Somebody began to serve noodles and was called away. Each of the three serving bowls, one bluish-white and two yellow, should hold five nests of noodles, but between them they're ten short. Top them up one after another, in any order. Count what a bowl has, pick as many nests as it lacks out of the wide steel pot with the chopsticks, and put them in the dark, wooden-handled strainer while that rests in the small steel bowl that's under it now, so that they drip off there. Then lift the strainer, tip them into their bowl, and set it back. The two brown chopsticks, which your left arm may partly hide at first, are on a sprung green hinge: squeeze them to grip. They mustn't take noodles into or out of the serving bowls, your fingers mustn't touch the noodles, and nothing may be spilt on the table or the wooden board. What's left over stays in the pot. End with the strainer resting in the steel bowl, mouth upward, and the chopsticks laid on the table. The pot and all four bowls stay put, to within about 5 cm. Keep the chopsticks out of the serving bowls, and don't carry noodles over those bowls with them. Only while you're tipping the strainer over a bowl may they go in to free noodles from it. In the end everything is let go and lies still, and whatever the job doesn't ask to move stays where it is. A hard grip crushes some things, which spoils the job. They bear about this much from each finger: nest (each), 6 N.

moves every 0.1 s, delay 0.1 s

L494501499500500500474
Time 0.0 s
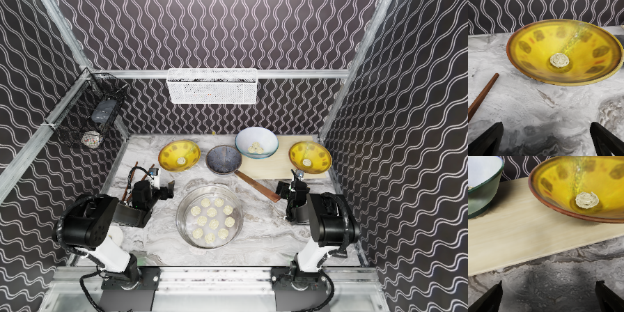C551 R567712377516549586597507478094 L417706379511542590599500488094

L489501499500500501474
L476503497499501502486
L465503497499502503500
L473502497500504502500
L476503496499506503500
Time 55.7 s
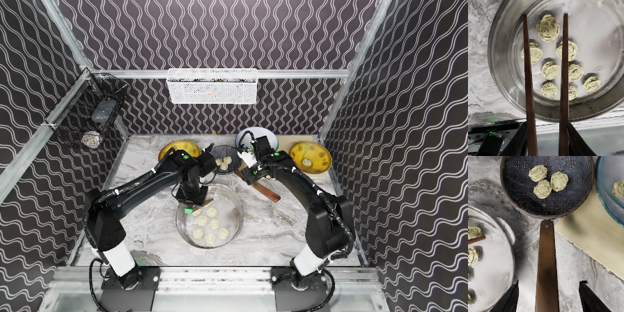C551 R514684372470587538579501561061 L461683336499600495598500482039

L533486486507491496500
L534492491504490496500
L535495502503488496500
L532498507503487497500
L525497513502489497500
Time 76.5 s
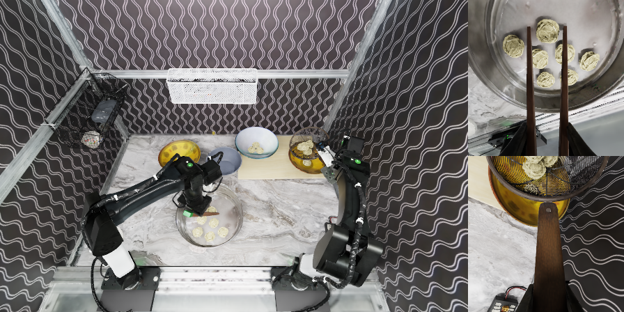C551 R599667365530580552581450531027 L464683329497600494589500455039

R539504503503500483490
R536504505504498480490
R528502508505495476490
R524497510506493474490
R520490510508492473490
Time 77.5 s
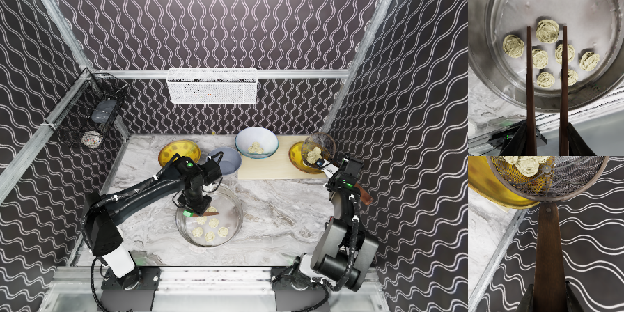C551 R614679368553557563544419537027 L464683329497600494589500455039

R509469506515495474490
R508469505515495474490
R506472503515495475490
R505474502515494475490
R504476502515494476490
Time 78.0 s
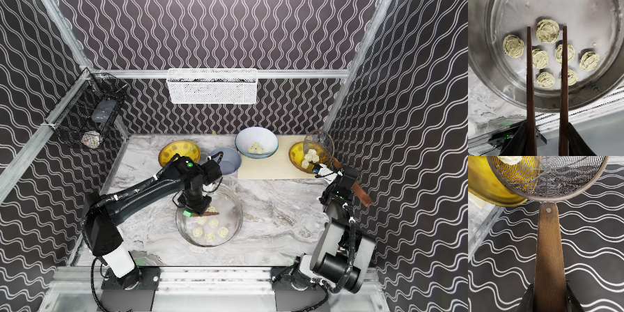C551 R615678369558536573517407532027 L464683329497600494589500455039

R503478504515494477490
R499476505514494479490
R496472504513494482490
R493466502511496486490
R492464501510498490490
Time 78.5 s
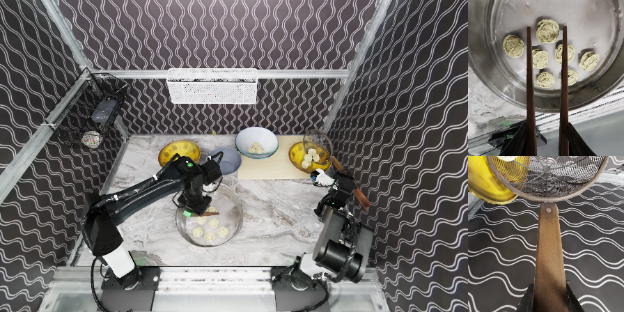C551 R615676370557516580494403523027 L464683329497600494589500455039

R493470500508499494490
R494475498506500496490
R495481498505501498490
R497487498503501499490
R499490498
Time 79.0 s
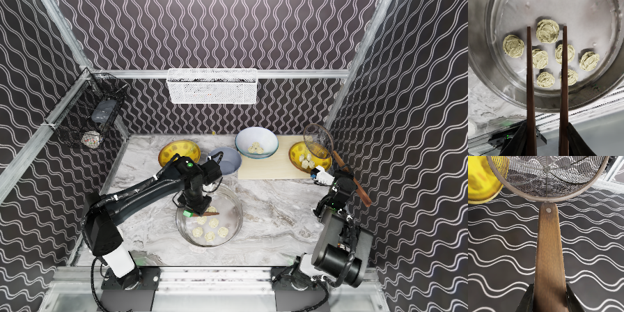C551 R613670370556507582487402517027 L464683329497600494589500455039

R500492498
R500492498
R500492498
R500493498
R500496499
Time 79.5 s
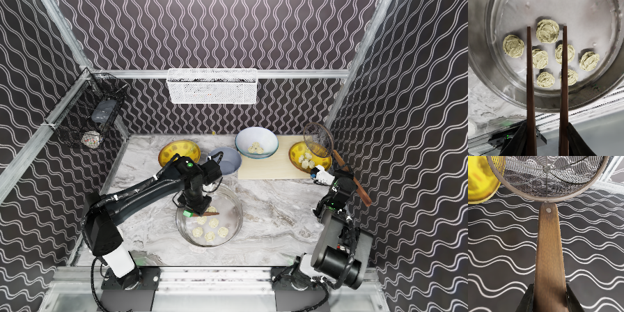C551 R613668370556505583486402516027 L464683329497600494589500455039

hold
R501502500
R501502500
hold
hold
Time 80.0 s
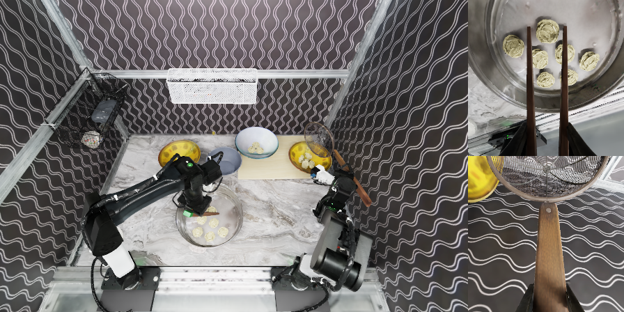C551 R613668370557506582486402516027 L464683329497600494589500455039

hold
R500498501
R501498501
R500498501
R500498501
R500498501
R500498501
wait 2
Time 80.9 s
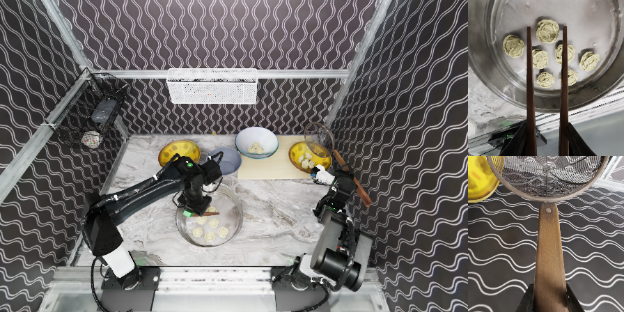C551 R613668370557506582487402516027 L464683329497600494589500455039

hold
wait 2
R494499500499500502490
R488498500498500503490
R475496498496500508490
R466495497494500512490
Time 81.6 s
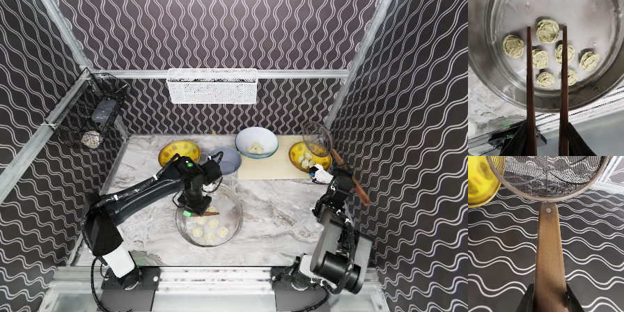C551 R610667371556507582488402517027 L464683329497600494589500455039

R472498496494501512490
R472504495491503514490
R472513493488504517490
R469516492485504518490
R465514491485503520490
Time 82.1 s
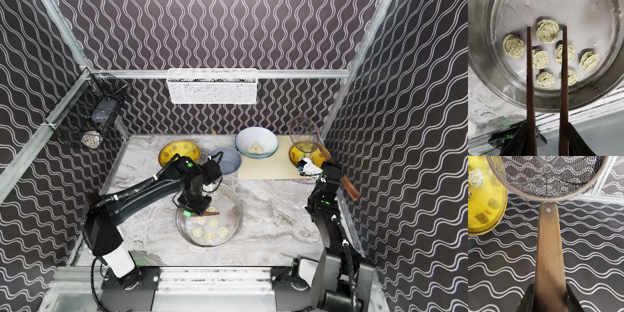C551 R595661372551517584501402520027 L464683329497600494589500455039

R465514490484504521490
R473516490486505518490
R473519489484505519490
R471521488483505521490
R465520490481504523490 L500500500500500500489
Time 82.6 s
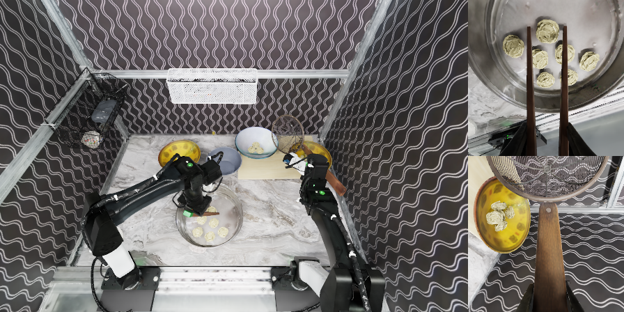C551 R579659372543538582523408531027 L464683329497600494589500455039

R460522491481503525490 L500500500500500500489
R460526490479503525490 L500500500500500500493
R460529488478503526490
R458530488478502526490
R456529488478502526490
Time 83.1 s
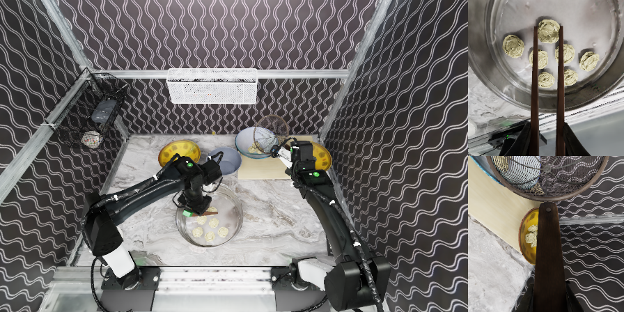C551 R562659372528561574549424543027 L464683329497600494589499455032

R455528488479501526490 L498496498501500499506
R454527488479500526490 L496491497502500498500
R453526487479500526490 L494481497505499495500
R452525488479499526490 L492472498507499492500
R466522488483500519490 L492475498506499493500
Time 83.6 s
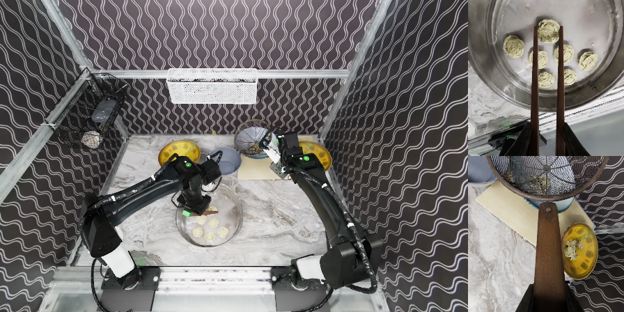C551 R544663372506578562569452554027 L464681329500600496589498455032

R466523488484499518490 L494475506506497493500
R463523488483499519490 L496475514506495493500
R468520490486498515490 L497480514505495494500
R465525490486497514490 L498480516506495494500
R465530489487497514490 L499481517506495494500
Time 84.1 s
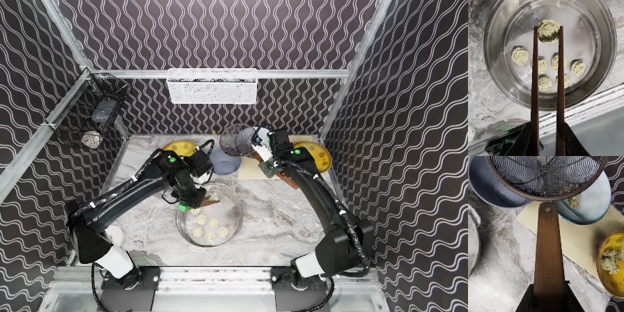C551 R531667371487584553578476558027 L464672333509599504590493458032

R467531490488497512490 L500481518506495494500
R470540491489497510490 L500484516504496495500
R475544492490497508490 L500490510503497497500
R479545492491498506490 L499494507
R483538494493498504490 L499497506
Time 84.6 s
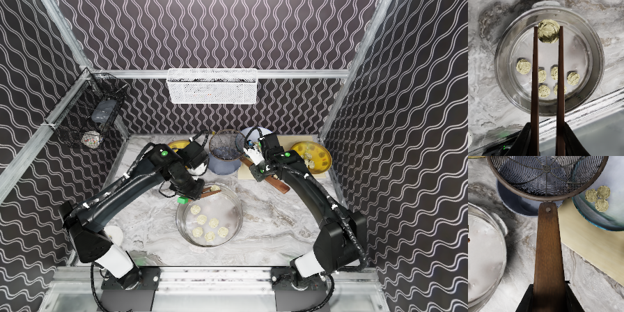C551 R521674369475585546580491559027 L464666338515598510592490461032

R487533495495497503490 L499499505
R491530496496497502490 L499501504
R493530496495497501490 L498503503
R495529494495497500490 L498503503
R495528493495496500490 L498502503
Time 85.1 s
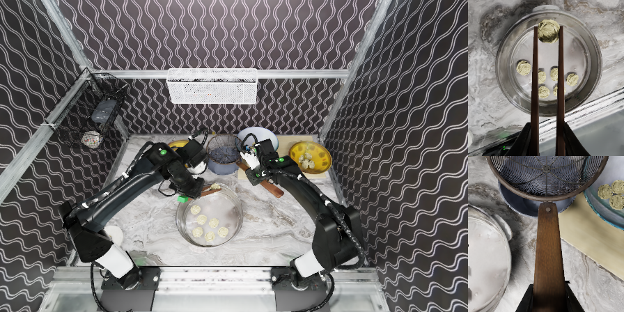C551 R517681370472585545581495558027 L464665338516598511592490461032

R496527492495496500490 L499502502
R497526492495496499490
R497527492495496499490
R498526492494496499490
R499525491494496499490
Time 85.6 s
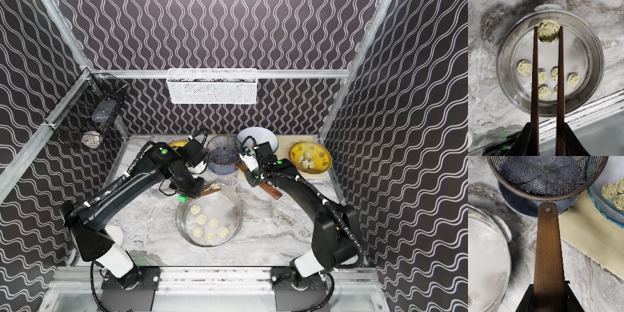C551 R516684370472584546581496558027 L464666339515598511592490462032

R499522491494496498490
R499521491494496498490
R499520491494496498490
R500520491494496498490
R500518491495496498490
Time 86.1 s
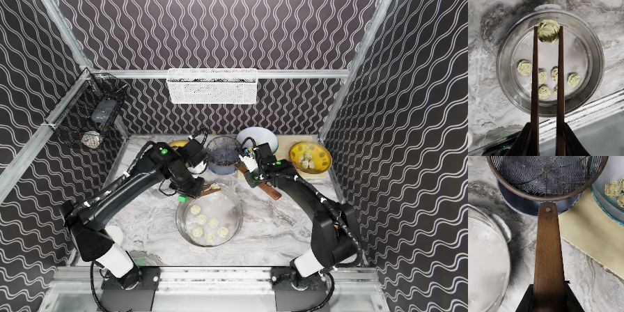C551 R516686370471585545581497558027 L464666339515598511592490462032

R500512493496497499490
R500505496498497499490
hold
hold
hold
